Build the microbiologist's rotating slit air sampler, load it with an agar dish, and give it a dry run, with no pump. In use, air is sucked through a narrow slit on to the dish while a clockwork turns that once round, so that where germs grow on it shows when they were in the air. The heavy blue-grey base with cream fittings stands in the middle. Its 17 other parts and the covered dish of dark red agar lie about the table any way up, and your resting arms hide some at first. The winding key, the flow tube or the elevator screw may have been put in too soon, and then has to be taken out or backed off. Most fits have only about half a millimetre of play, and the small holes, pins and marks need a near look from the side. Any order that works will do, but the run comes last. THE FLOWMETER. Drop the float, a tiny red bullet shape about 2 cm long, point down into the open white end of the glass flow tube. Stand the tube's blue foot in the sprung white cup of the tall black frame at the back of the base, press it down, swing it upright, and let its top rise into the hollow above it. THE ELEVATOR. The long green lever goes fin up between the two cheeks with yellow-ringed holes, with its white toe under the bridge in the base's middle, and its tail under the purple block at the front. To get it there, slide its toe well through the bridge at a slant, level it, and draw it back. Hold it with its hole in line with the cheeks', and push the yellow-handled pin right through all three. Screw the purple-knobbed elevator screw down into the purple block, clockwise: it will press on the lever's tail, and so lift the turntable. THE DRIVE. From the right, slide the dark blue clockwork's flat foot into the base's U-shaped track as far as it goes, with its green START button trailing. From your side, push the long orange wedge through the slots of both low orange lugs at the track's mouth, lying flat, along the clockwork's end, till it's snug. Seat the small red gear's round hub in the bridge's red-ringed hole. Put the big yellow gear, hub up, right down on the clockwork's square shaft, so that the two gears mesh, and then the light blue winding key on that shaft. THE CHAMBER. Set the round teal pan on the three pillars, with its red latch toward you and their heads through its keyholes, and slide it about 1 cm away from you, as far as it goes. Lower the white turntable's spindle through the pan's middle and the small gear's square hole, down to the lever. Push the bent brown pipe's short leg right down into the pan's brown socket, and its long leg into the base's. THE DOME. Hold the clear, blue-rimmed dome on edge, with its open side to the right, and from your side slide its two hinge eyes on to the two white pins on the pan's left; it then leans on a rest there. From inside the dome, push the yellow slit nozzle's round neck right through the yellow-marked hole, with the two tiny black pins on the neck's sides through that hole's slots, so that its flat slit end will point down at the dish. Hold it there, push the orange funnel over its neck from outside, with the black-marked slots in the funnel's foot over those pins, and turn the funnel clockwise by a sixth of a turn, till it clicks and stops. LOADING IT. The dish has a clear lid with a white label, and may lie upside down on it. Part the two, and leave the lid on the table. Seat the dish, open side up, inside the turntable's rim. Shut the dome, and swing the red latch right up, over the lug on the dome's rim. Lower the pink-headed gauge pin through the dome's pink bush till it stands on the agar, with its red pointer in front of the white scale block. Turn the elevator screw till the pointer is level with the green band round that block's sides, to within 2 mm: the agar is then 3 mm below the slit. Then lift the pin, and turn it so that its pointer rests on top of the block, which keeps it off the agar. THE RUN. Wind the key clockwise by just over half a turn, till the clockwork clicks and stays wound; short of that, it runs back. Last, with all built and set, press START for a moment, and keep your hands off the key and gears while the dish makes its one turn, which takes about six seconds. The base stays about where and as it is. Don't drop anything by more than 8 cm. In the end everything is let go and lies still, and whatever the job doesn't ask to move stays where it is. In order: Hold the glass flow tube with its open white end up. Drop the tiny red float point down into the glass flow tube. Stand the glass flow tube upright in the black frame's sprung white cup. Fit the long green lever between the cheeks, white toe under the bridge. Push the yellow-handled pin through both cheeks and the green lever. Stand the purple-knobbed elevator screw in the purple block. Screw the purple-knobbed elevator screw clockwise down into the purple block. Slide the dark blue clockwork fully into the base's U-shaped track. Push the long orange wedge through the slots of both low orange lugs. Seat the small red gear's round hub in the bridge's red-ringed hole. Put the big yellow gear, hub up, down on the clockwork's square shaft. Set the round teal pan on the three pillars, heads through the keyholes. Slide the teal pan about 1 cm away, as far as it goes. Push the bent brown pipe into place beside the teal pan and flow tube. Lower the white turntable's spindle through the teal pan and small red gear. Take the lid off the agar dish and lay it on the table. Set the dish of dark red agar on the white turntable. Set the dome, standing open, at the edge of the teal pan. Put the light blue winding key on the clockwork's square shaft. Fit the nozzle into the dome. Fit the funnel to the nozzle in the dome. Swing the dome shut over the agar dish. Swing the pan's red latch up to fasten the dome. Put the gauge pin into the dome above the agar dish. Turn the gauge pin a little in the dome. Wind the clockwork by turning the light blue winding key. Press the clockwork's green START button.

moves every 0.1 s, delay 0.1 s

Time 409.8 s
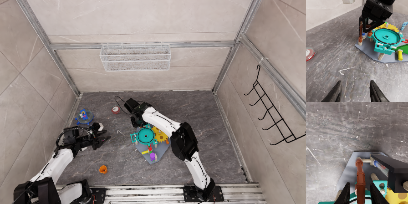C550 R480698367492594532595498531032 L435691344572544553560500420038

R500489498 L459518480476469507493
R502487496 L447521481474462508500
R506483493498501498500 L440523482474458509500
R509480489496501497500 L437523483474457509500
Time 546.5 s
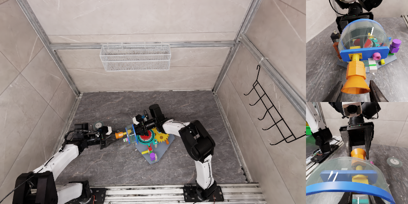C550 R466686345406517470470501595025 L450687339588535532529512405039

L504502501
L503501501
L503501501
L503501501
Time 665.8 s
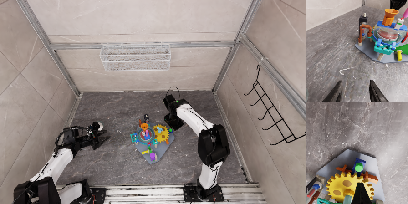C550 R531699358498599514560512421000 L435691344573543553559499419040

R506486516537452495500
R503484519539450495540
R500482517540449495540
R499482511539450496540
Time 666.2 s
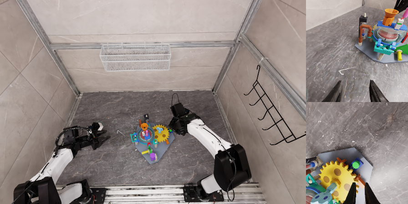C550 R534695355488591541587529461027 L435691344573543553559499419040

R498482505538451496521
R498482501537452497512
R496482498537451497500
R496483494537451497500
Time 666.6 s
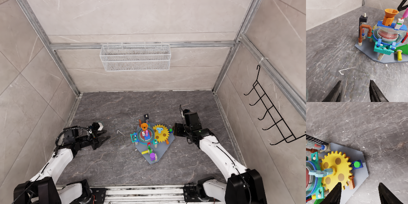C550 R538692353468575558594532510059 L435691344573543553559499419040

R496484490538451497500
R497487487538453497500
R499489484537454497500
R501492488533461498500
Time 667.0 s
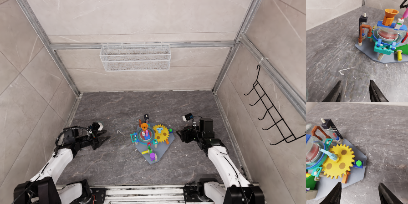C550 R541689349446558561582520554059 L435691344573543553559499419040

R504494491530467498500
R501504492521476500500
R499512490513483501500
R496511492508488502500
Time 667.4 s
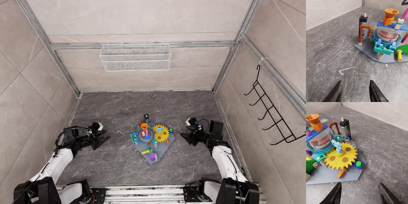C550 R545688347432546557566503575059 L435691344573543553559499419040

R497506495505492502500
R497503498504495502500
R498503499503496502500
R498504499502497502500
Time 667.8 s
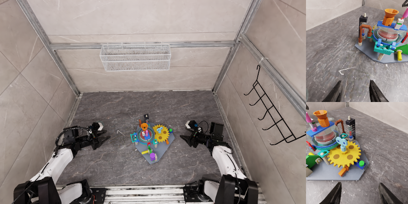C550 R544689345429544555561500579059 L435691344573543553559499419040

R498504499501497502500
R499504499
R500503500
hold
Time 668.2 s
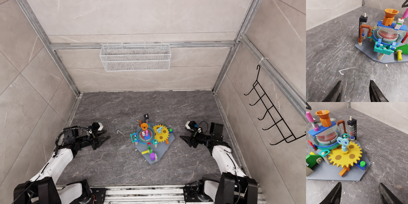C550 R544690345427543554559500580059 L435691344573543553559499419040

hold
hold
hold
hold
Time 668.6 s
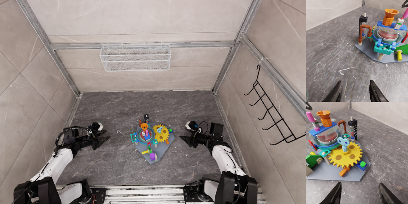C550 R544690345427542553559500581059 L435691344573543553559499419040

hold
hold
hold
hold
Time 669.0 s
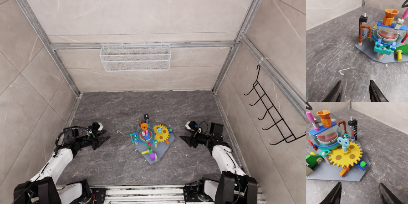C550 R544690345427542553559500581059 L435691344573543553559499419040

hold
hold
hold
hold
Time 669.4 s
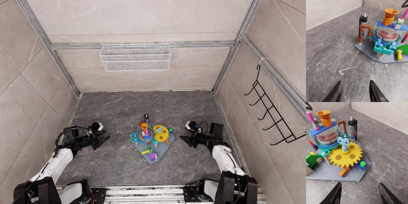C550 R544690345427542553559500581059 L435691344573543553559499419040

hold
hold
hold
hold
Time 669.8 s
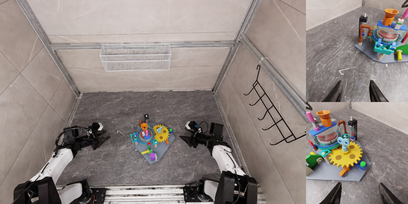C550 R544690345427542553559500581059 L435691344573543553559499419040

hold
hold
hold
hold
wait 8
done
